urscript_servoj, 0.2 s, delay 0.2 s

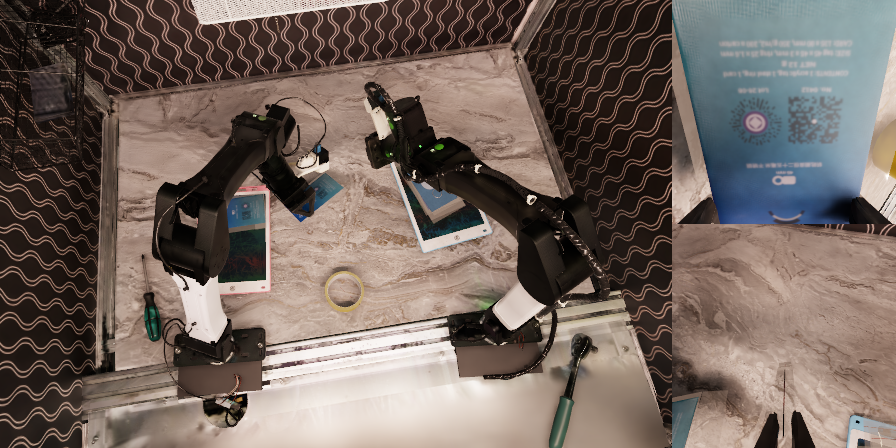R joints 30 101 71 -14 -4 8, 417 -60 137, 59 40 -71, 43 -89 -15, 10. L joints -22 118 91 -72 24 33, 303 109 73, -29 -31 -90, -73 -54 42, 75. Camera -25 36 918, 31 -1 -95, -7 -100 -2
servoj([0.5203, 1.7608, 1.2364, -0.2525, -0.0622, 0.1442]) # right
rq_move(228) # right
servoj([-0.3857, 2.0545, 1.5874, -1.2590, 0.4215, 0.5678]) # left
rq_move(47) # left

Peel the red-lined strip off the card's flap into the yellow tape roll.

servoj([0.5628, 1.7621, 1.2142, -0.3159, -0.1331, 0.1727]) # right
rq_move(244) # right
servoj([-0.3857, 2.0534, 1.6022, -1.1962, 0.4635, 0.5446]) # left
rq_move(84) # left
